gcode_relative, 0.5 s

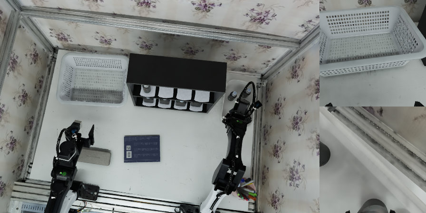R 535 -438 54, 43 -43 -79, -71 -70 0, 35. L 297 301 195, 91 0 -42, 0 -100 0, 74. Camera 157 -62 1481, 22 4 -97, 20 -98 1

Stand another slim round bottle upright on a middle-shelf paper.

T1 G91 G1 X-17.2 Y30.6 Z53.9 A1.8 B-3.1 C5.7 S30.6
T2 G91 G1 X0.0 Y0.0 Z0.0 A0.0 B0.0 C0.0 S74.0
